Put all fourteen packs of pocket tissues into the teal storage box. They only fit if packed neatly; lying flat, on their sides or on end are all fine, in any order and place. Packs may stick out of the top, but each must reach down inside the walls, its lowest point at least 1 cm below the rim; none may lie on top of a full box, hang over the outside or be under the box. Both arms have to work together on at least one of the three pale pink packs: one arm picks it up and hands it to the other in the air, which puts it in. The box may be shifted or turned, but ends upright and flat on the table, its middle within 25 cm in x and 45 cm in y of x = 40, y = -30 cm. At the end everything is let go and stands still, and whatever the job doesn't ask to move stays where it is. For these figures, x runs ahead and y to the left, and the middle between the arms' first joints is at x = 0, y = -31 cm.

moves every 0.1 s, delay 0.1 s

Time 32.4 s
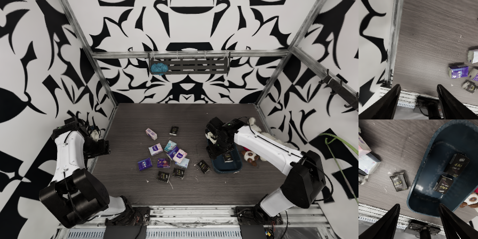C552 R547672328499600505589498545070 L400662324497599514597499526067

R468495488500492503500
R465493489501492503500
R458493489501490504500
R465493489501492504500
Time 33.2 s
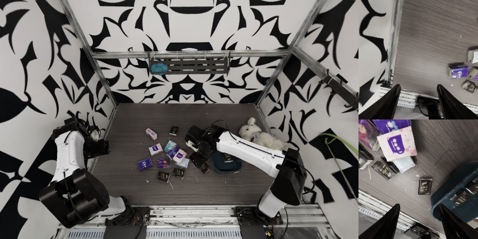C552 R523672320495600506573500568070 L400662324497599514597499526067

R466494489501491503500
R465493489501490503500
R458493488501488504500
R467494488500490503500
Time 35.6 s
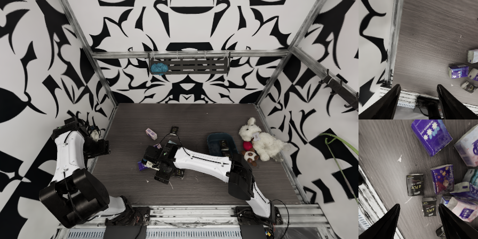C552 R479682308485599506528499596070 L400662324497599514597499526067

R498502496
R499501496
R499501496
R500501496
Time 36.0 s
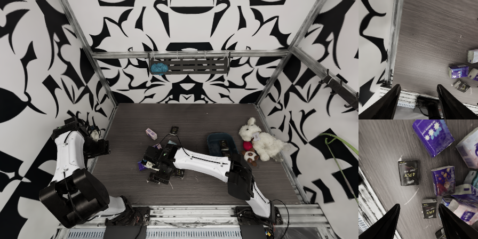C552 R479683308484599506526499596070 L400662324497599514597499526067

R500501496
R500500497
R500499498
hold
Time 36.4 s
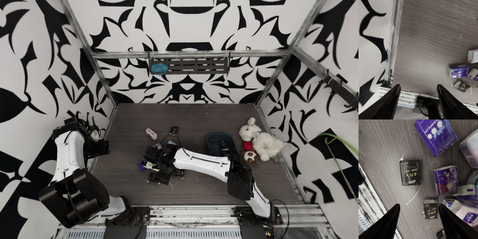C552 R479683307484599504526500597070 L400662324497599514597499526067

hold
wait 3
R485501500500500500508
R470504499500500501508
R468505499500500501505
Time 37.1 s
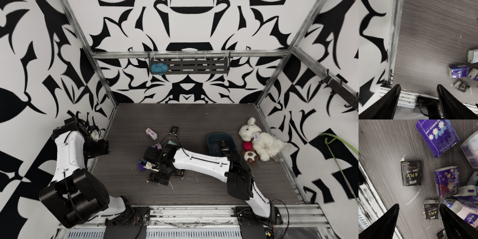C552 R477683307483599504525501597075 L400662324497599514597499526067

R473518498
R480527498499500497500
R486522501
R492525502
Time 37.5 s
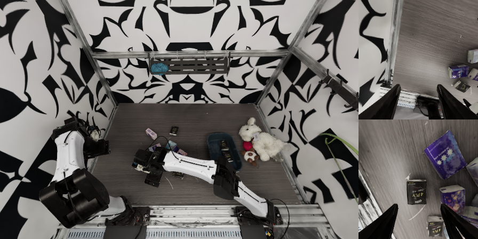C552 R466688306482598504523501597077 L400662324497599514597499526067

R496525502
R495524503
R495528503
R497523502500502500491
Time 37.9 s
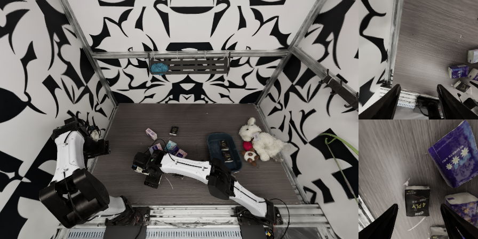C552 R465695306483599503523501597077 L400662324497599514597499526067

R497514502500502500491
R497506502500502501494
R497503502
R498503502
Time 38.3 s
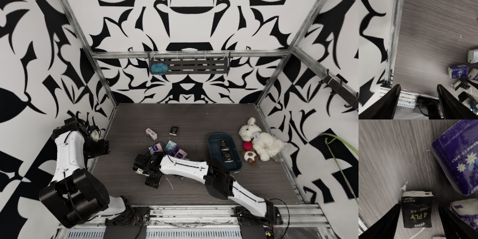C552 R465699306483599503523501597069 L400662324497599514597499526067

R499504502
R500503501500501499489
R500503501500501499489
R500503501500500499494
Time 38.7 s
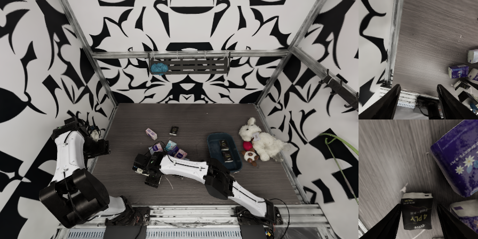C552 R464699306483598503524501597064 L400662324497599514597499526067

hold
hold
hold
R501501501500500500472
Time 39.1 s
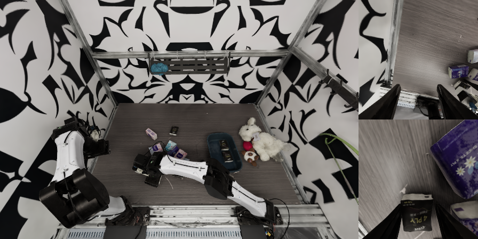C552 R464699306483598503524501597059 L400662324497599514597499526067

R501501501500500500472
R501501501500500500485
R502501500500500499493
R502501500500500499493
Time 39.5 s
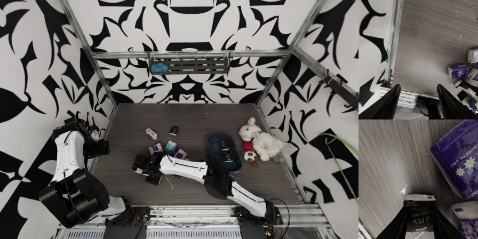C552 R464699306483598503524501597037 L400662324497599514597499526067

R502501501500500499493
R501488501
R501474501
R503453500500504500490
R506435499500508501490
R520431503500515500504
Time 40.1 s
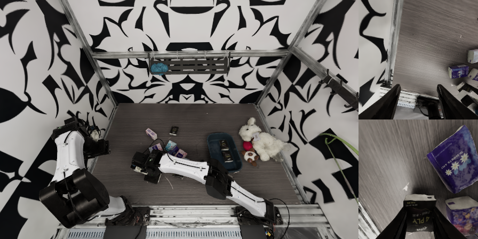C552 R463692307482598504525501597037 L400662324497599514597499526067

R534435507499519498500
R547452512498520497500
R549456519500519500500
R549459526502519502500
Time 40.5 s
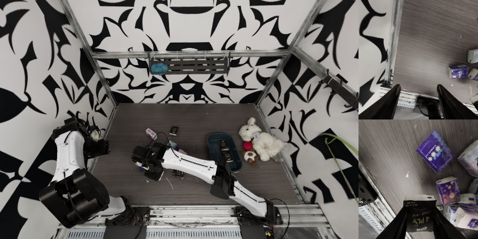C552 R470680307486599503539503592037 L400662324497599514597499526067

R529464522504514505500
R523472522505513506500
R527479521504513506500
R535481523504514505500
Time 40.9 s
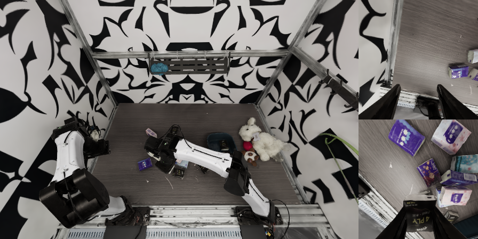C552 R483676313489599504553503585037 L400662324497599514597499526067

R525476521504511506500
R524473525505512508490
R526476524505512507490
R536480523504514505504
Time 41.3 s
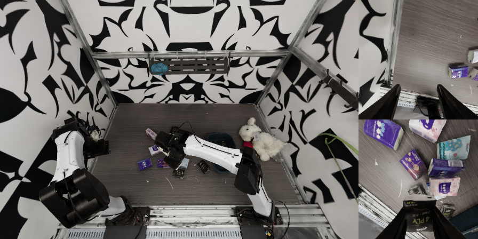C552 R492675319489599505563503578037 L400662324497599514597499526067

R526479520505511505500
R526479521505511506490
R528480521505512506490
R536482523505514505504
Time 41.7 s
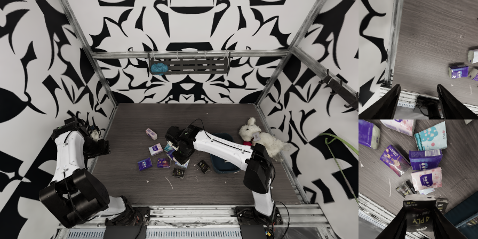C552 R502675324489599507572503570037 L400662324497599514597499526067

R528481520505511505500
R528480521505511505490
R529481521505511504490
R537483522504513504504
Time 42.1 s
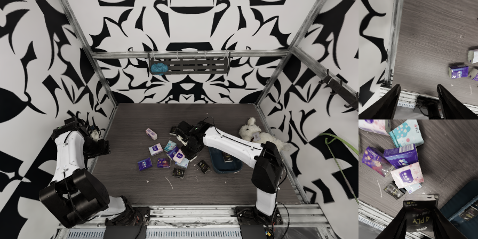C552 R511674329490599508579503561037 L400662324497599514597499526067

R529483518504511504500
R530482518505511504490
R530483518505511504490
R536484520504513503504
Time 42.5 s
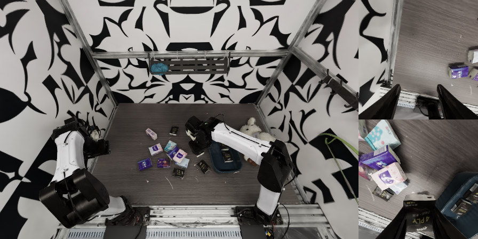C552 R522674336491599509586504550037 L400662324497599514597499526067

R528483517504510503500
R529484518504511503490
R531486516504511503490
R538486519504513503504
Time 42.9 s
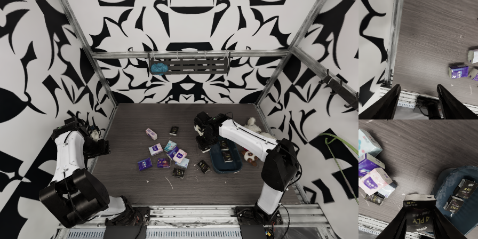C552 R532674342492599510592504540037 L400662324497599514597499526067

R529485515504510503500
R528487516505510503490
R527491516505510503490
R527492516504510503504
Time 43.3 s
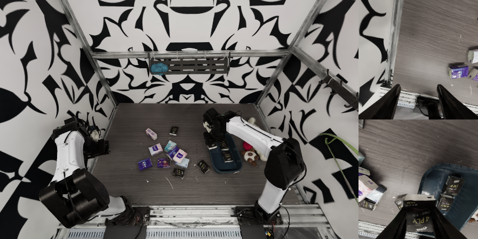C552 R542675347493599511596503528037 L400662324497599514597499526067

R526495517505511503500
R519498514505509503490
R514501510504507502490
R511499510504506502504
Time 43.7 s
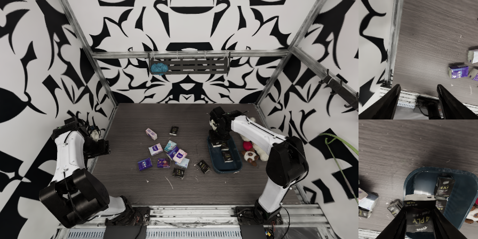C552 R550678351494599512598504518037 L400662324497599514597499526067

R507496509504504502500
R505499506504504502490
R503502504503504501490
R504504503502504501504
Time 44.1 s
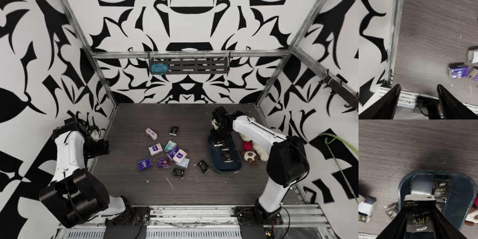C552 R552679353494599514599504515037 L400662324497599514597499526067

R503503505502504501500
R504504505502504501490
R504506504502504501490
R504503503502504501504
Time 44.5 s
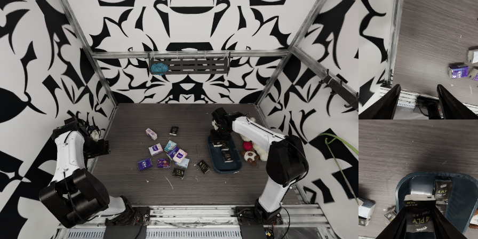C552 R552681353494599514599505512037 L400662324497599514597499526067

R503499503502503501500
R502497503502502501490
R502497502
R502497502502501500504
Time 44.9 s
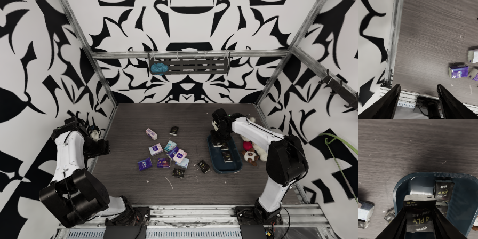C552 R552682354493599514599505511037 L400662324497599514597499526067

R502497502
R502497501501501500490
R503497501
R502497501501501500504
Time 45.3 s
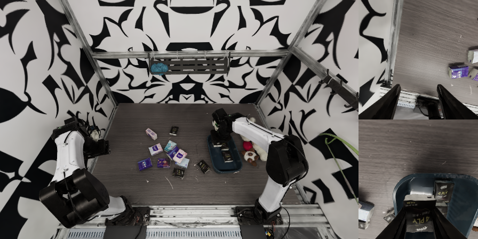C552 R553682354493599515599505510037 L400662324497599514597499526067

R501497500
R500497500501500500490
R500497500
R500496500501500500504
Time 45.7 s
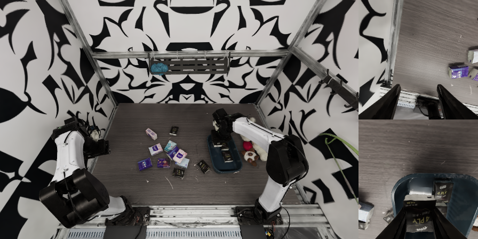C552 R553682354493599515599505509037 L400662324497599514597499526067

R500496500
R500496500501500500490
R500496500
R500497500501500500504
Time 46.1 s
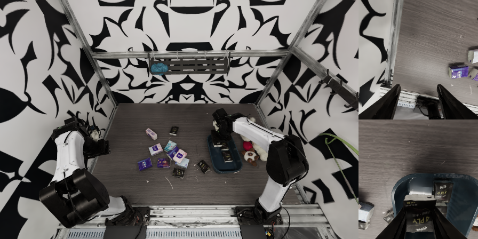C552 R553682354493599515599505509037 L400662324497599514597499526067

hold
R500500500500500500490
hold
R500501500500500500504
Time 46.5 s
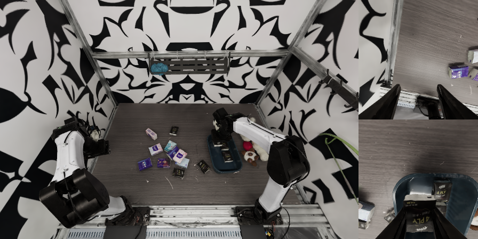C552 R553681354493599516599505509037 L400662324497599514597499526067

R500511501
R500520502501500500490
R500528504
R499532507502500500504
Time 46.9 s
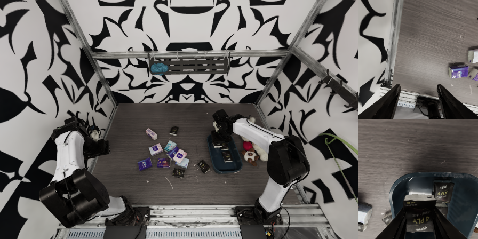C552 R553684353493599515599505509037 L400662324497599514597499526067

R498531509
R499533508501500500490
R499532506
R499529505500500500504
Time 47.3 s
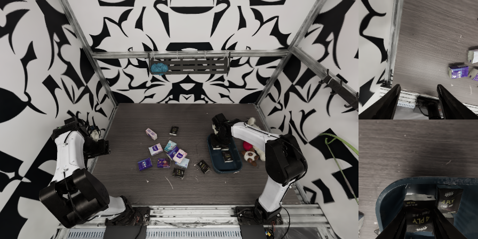C552 R553691354493598517599505509037 L400662324497599514597499526067

R499524505
R500521505500500500490
R500517504
R501515502499500499504
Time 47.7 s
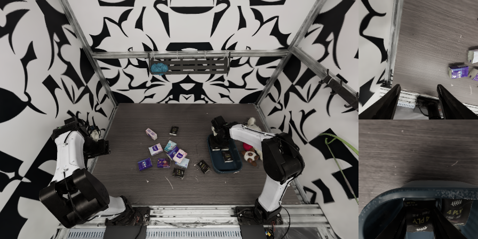C552 R553696355493598519599506509037 L400662324497599514597499526067

R501513501498500499514
R501513500498500499513
R501513499497500499508
R502513499
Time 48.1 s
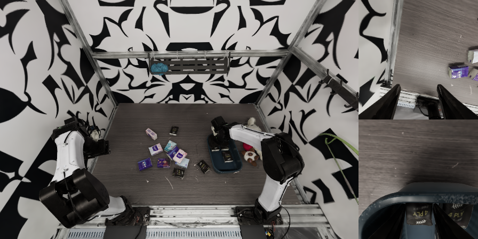C552 R553696355492598520599506509049 L400662324497599514597499526067

R502511499
R501506500
R501488501
R501473501
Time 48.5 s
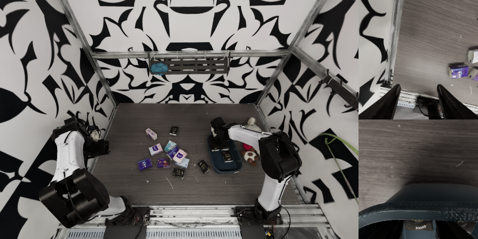C552 R553698355493598518599505509049 L400662324497599514597499526067

R501453500501497501500
R501436498503493502500
R494430498506485504500
R487430500508479506500
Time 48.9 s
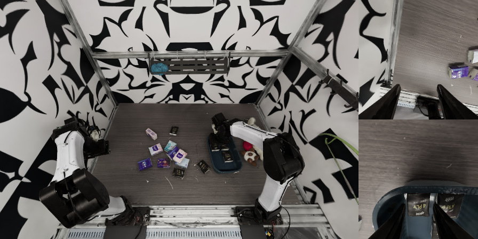C552 R553689356493598518599505511049 L400662324497599514597499526067

R474446505508475506500
R465461508507473506500
R469474506505478505500
R463484508505477505500
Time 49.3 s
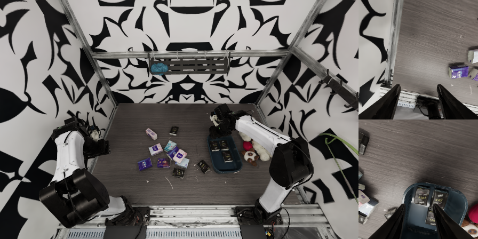C552 R549674360485596525595507530049 L400662324497599514597499526067

R459491510504475505500
R463492510504479505500
R459490513506477506538
R457488515507476507538
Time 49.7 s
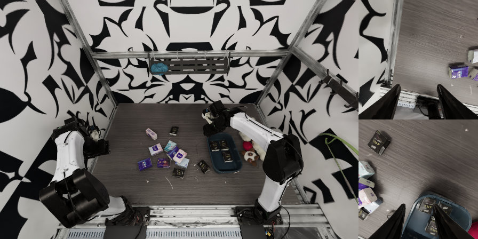C552 R540673364478594525588508547058 L400662324497599514597499526067

R461488515507479507520
R457490515507478508500
R455490515508476508500
R459489514507479508500
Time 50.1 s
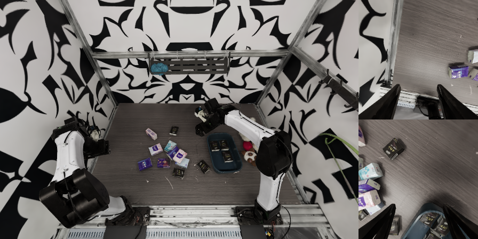C552 R531673369470592525578508563086 L400662324497599514597499526067

R456490514508477508500
R454492514508476508500
R459492512507479507500
R457497511507477508500
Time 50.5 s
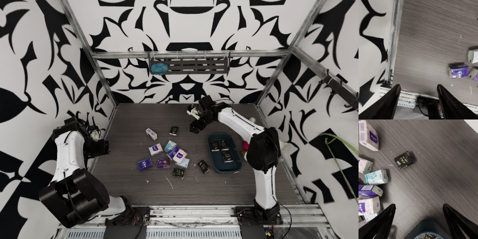C552 R521673375462589524565507576086 L400662324497599514597499526067

R457499510507476508500
R461498509506478507500
R464502505506479507500
R469504500505480506500
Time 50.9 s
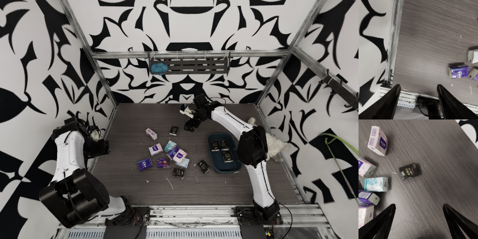C552 R512676381454586522550504586086 L400662324497599514597499526067

R472504499504482506500
R473503500505484507500
R477498498504487506500
R480497497504488506500
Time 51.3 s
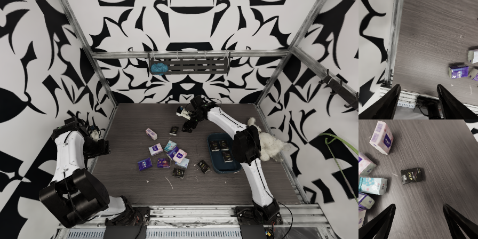C552 R507681382450585518539503592086 L400662324497599514597499526067

R481496498504489506500
R482497498503490506500
R482499498503490506500
R483499498503490506500
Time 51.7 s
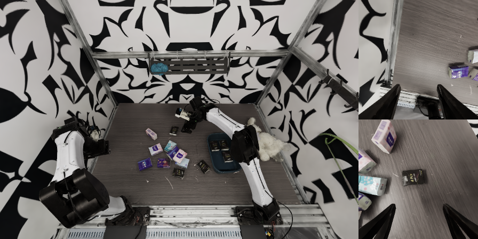C552 R506683383448584517533502594086 L400662324497599514597499526067

R483499498503490506500
R484496497503491506500
R485494497502493506500
R486491497502494505500
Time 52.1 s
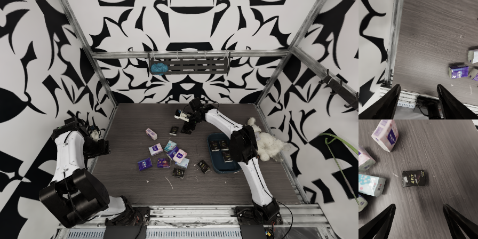C552 R504685383446583515528501596086 L400662324497599514597499526067

R487492497501495505500
R488492496501495505500
R488492496501495505500
R489493497501496504500
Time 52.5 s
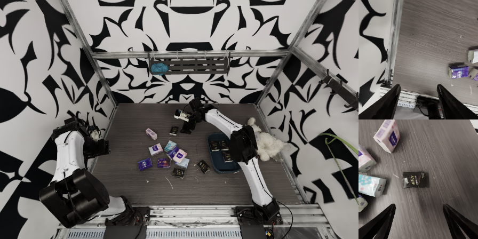C552 R504685383445582515527500596086 L400662324497599514597499526067

R492494497501497503500
R495496499
hold
hold
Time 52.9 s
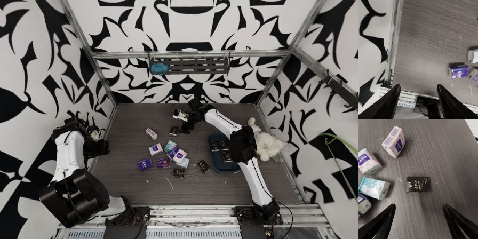C552 R501683382442580514523500597086 L400662324497599514597499526067

hold
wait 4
R495511502
R488522504500499500500
R483531504
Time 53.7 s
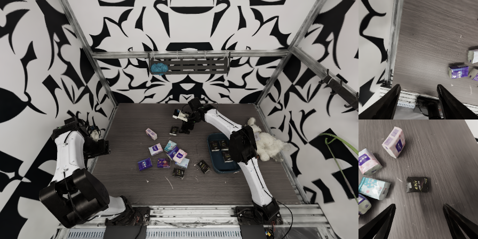C552 R500684383441580514523500597086 L400662324497599514597499526067

R480536503499498499500
R481531501
R483523503
R488516503
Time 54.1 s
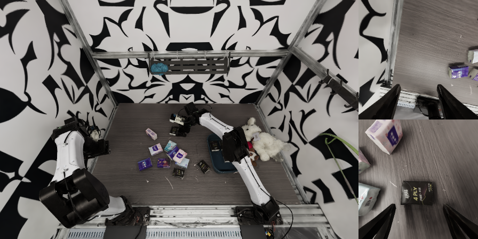C552 R495695383442580511520501598086 L400662324497599514597499526067

R490512504
R494508503501502500493
R496505502500502500493
R498503500
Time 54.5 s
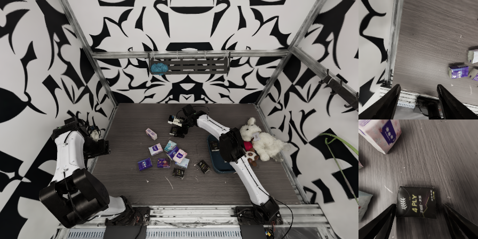C552 R492699384441580512520500598082 L400662324497599514597499526067

R499503499
R500503499
R500503499
R500504499499502499491
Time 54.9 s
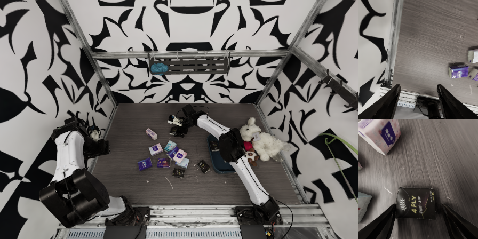C552 R492699385440579512520500598080 L400662324497599514597499526067

R500503499500501499491
R501504499500501499495
R502504499
R502503499
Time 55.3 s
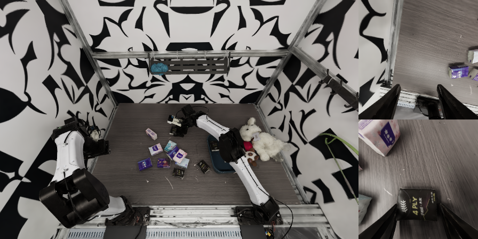C552 R491699384441579512521500598072 L400662324497599514597499526067

R502501499
R502501499500500499474
R502501499500500499474
R503500499500500498486
